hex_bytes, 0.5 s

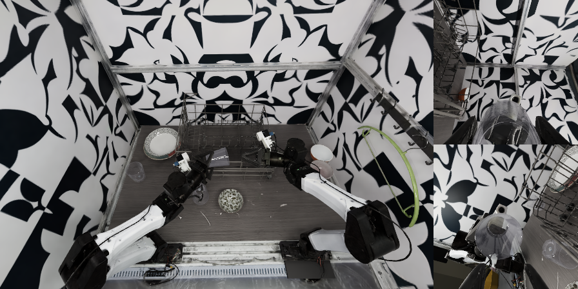R 110 595 416, -99 5 14, 10 90 43, 35. L -22 598 411, 59 -4 81, -8 -100 0, 59. Camera 888, 0 78 63, 100 0 0

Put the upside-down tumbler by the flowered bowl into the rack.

7737B08824C46BD52F9689BA84C923B1386CB3BCC9
